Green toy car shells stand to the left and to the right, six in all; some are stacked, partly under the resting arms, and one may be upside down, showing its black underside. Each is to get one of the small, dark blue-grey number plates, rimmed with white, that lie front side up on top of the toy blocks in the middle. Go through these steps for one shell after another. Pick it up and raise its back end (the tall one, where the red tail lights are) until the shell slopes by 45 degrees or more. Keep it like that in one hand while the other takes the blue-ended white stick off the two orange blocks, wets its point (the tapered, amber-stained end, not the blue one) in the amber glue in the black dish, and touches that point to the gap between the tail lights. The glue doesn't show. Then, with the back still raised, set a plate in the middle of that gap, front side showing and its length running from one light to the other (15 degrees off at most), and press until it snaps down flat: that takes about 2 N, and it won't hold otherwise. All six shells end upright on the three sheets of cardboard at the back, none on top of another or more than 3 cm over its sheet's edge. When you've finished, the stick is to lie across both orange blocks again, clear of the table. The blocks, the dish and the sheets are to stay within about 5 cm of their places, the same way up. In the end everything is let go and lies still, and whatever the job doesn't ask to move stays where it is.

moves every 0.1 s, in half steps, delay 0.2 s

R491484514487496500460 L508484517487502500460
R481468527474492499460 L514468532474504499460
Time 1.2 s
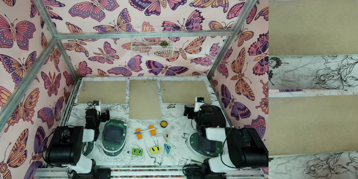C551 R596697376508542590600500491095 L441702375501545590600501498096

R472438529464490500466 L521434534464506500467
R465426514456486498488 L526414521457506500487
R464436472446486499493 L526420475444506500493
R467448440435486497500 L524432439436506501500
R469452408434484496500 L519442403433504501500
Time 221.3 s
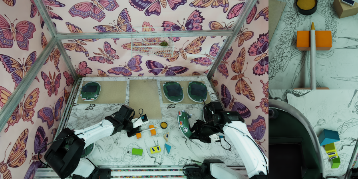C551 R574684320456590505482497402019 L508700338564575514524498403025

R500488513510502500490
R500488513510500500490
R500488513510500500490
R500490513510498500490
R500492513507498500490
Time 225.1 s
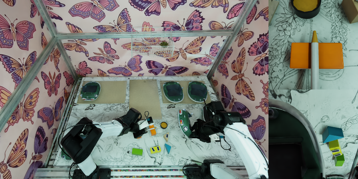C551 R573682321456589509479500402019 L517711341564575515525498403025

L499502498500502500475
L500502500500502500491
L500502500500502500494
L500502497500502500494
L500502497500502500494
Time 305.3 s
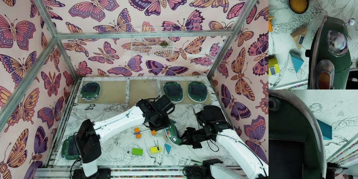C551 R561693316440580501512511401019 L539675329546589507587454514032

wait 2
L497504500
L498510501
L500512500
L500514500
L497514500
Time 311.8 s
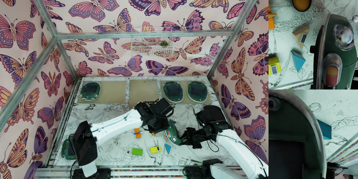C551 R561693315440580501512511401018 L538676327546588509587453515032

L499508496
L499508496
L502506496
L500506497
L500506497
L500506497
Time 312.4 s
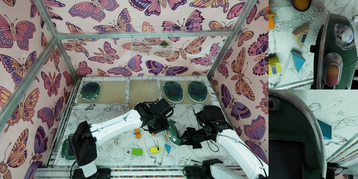C551 R561693315440580501512511401018 L538677327547588510587452515032

L500506497
L500506497
L500506497
L502508496
L503512498
L503512498
L503510498
L503510498
L503510498
L503510498
L503508498
L503510498
L503508498
L503508498
L503508498
L503508498
L503508498
L503508498
L504508495
L507508492
L507508490
L509506488
L507506490
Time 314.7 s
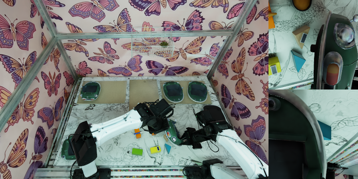C551 R561693315440580501512510401018 L538677327546588510587453515032

L507506492
L505506494
L505506496
L505506496
L505506496
L505506496
L505506496
L505506496
L505506496
L505506496
L505506496
L505506496
L506508498
L507512500
L507512500
L507512500
L507512500
L507512500
L507512500
L507512500
L507512500
L507512500
L507512500
L507512500
L507512500
L507512500
L507512500
L509510498
L509506496
L511504491
L514504489
L513504490
L513502490
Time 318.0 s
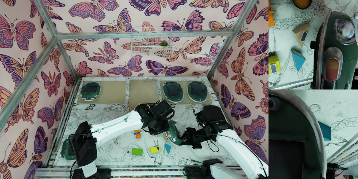C551 R561693315440580501512510401018 L539677326546588510587453516032

L512502493
L512502493
L512502493
L512502493
L512502493
L512502493
L512502493
L512502493
L512502493
L512502493
L512502493
L513502490
L513502487
L513502485
L514502482
L513504485
L512504486
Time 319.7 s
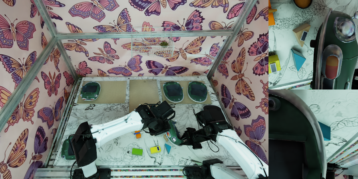C551 R561693315440580501512510401018 L539677325545588511587453516032

L510504490
L510504490
L510504490
L510504490
L510504490497504500500
L510504490497504500500
L510504490497504500500
L510504490496504498500
L510504490496504498500
L510504490496504498500
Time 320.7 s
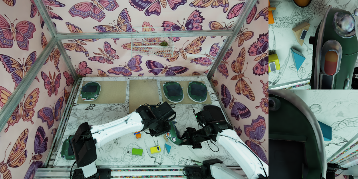C551 R561693315440580501512511401018 L539677324545589511587454516032

L510504490496506498500
L506500495496504498500
L500496500496504498500
L497488500496506498500
L493482500496506498500
L490470503496506498500
L486460505496504498500
R504504499 L477446510
R509510496498500494490 L471434515
R514516492496500491490 L473444513
R521526484491502484490 L479454516
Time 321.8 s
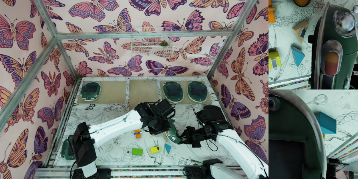C551 R559690317436576503512515402018 L538673324545589509588454516032

R525534476485504481490 L490462523508500494500
R525534476484504479490 L498460530510498490500
R526534478485504481490 L499458531510496490500
R524532482488504481490 L497460532510496490500
R520528487491504484490 L500460530511496489500
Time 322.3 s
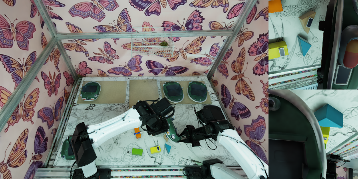C551 R558689317434575504513517402018 L535672321542591502589458515032

R514522492493502488490 L504468522511498491500
R510512497497502492490 L504474512510500493500
R506506501 L506478508508500494500
L504486505504500495500
L504494505
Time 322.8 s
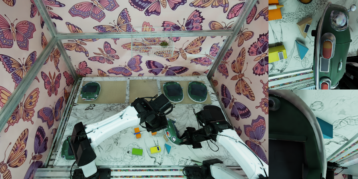C551 R561693316440580502513512402018 L534668324545589506588455514032

L502500503
hold
hold
hold
hold
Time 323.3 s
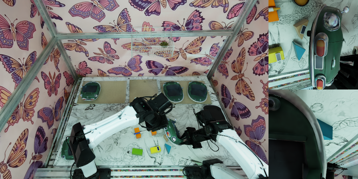C551 R561693316440580502513512402018 L535667325546588507587453514032

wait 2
L473508498
L446512496
R498486524506492495490 L432516504504508502506
R501472550513484490490 L437514513508518501506
R501460577521474484490 L461516528514530499500
R503454593530468480490 L476522534517540502500
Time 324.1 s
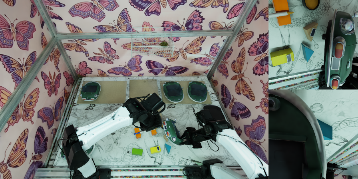C551 R561692316440580500514511402018 L527668327546588509587453514036

R504464575528470481490 L488522527514538502500
R506468574528470481490 L491520524516540501500
R507474575526468478490 L491524527516542501500
R508476572524470479490 L489528526514538502500
R505478579526468478490 L488530530515538503500
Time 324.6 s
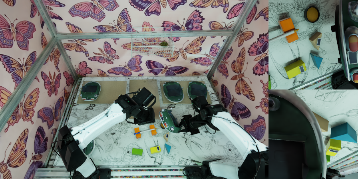C551 R560686331447585501530520407018 L521668334549587510587452492037

R506478584526466478490 L489534529515542503500
R504480578524468479490 L489536526514538505500
R505486582523466477490 L486538528514538505500
R503488583525464476490 L486536528515540503500
R501490577521466479490 L488534527512538503500
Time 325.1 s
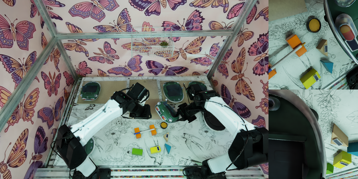C551 R560683348457590502550526417018 L517668342551585511583454467037

R495496579522466476490 L486536528514538502500
R491498580522464476490 L486536528517540502500
R490498576520466477490 L488532524514538502500
R485504579520466477490 L487532525516538501500
R482508579519466475490 L485534527516540501500
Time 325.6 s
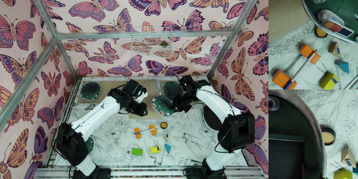C551 R557683362466594503567527430018 L512670349553584512576460448037

R480508573520468477490 L487530525516536501500
R478514573519466475490 L484532525516538501500
R476516574519466475490 L482532526518540501500
R478514573520468477490 L484532522516536501500
R474522571519468475490 L483532523517536499500
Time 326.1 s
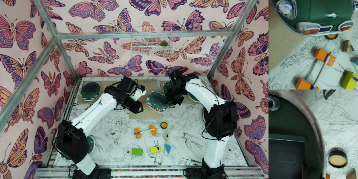C551 R551687377476597506583523449018 L506671356555582513563470428037

R471526568518466474490 L483532523519538498500
R473522563517468477490 L483532521516536498500
R475526557519470475490 L481532522517536499500
R481526547517472477490 L486532518517534499500
R481522547519476478490 L487532515514532499500
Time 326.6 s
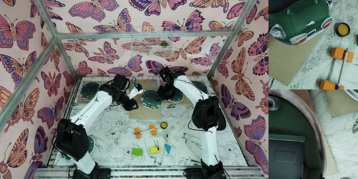C551 R544693388484598510593518467018 L501672362557581516550481416037

R486514541517480482490 L493530510509526498500
R493510530521486484490 L492530509509526498500
R498502527526492485490 L493528508509524498500
R499500526529494488490 L492528509508524497500
R498484524530496490490 L495530506506520498500
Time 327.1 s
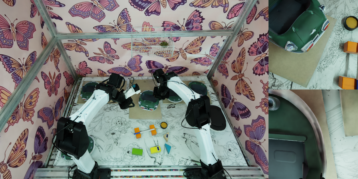C551 R540700392491599513597511480018 L496673367559579518538493408037

R494460532535496493490 L496530505503520498500
R495448536536498498490 L500528500500516497500
R497454532544498494490 L505528496496512498500
R499464526552500493490 L508526494493508498500
R499466526550500492490 L510526493492506496500
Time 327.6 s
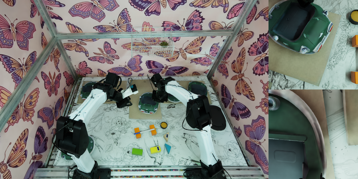C551 R540705392496598519598507484018 L493674370560578519529501404037

R492456536545500496490 L510526493489506496500
R492448549537502499490 L510526493489506496500
R497452542529504498490 L507524492490504497500
R502456532522504499490 L505514494493502498500
R502458526519502498490 L504504495
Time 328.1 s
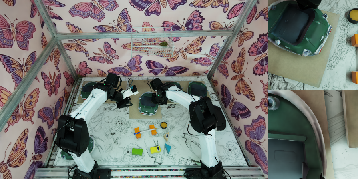C551 R540707391498594533599506486018 L494676370561578516526500404037

R500460523517502499490
R498466517513502500490
R499480511508500501490
R498494504
hold
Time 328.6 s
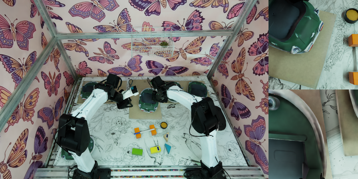C551 R540701395500591541599507486018 L494677369562577514526498403037

hold
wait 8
R498496494513500497490
R498490491528500494490
R497480487541500491490
R494464499551502491490
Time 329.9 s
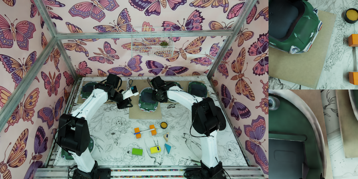C551 R540702394500590543599507486018 L494677369562577514526498403037

R493452513558504493490
R495450519558506493490
R498452517558506493490
R498454514558506493490
R501458517545506496490
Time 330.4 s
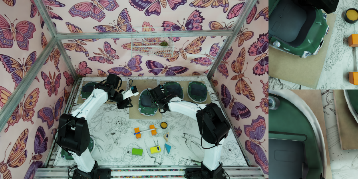C551 R539700388503577563600503491018 L494677369562577514526498403037

R500460523533508500490
R502466526523508500490
R506476521516508501490
R505482514510506500490
R506486511508506501490
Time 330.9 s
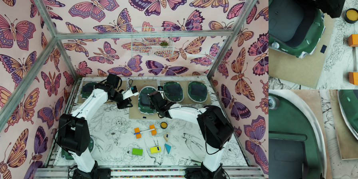C551 R538696388505565576600502492018 L494677369562577514526497403037

R504488509507504500490
R502492506506504501490
R502496503
hold
hold
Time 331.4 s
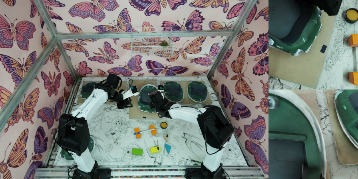C551 R539695390507561579599503489018 L494677369562577514526497403037

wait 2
R506476498
R510450497
R529434495494500499490 L508510504488490504500
R543428497493502500490 L516520508476480508500
R566450494487504500490 L520524510471474512500
R583480487480504497490 L523518510474474512500
